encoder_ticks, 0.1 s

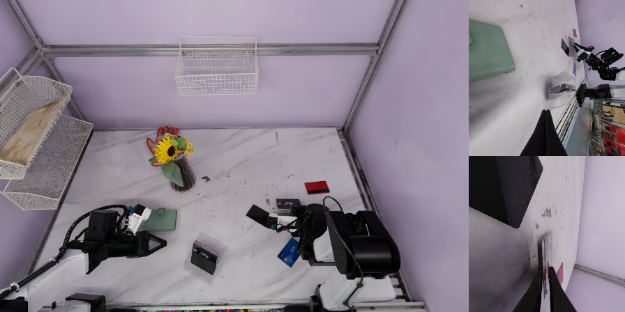R joints 0 96 13 51 -9 -88, 336 -274 22, 83 16 -54, 55 -4 84, 7. L joints -5 63 19 -15 49 -16, 198 150 80, 25 -79 -55, -21 -60 77, 0. Camera -115 -65 882, 63 -1 -78, -2 -100 0
2043,3142,2190,2631,1944,1047,7,1987,2767,2267,1874,2605,1869,0

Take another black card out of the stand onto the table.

2048,3114,2161,2646,1943,1051,8,1987,2767,2267,1874,2605,1869,0
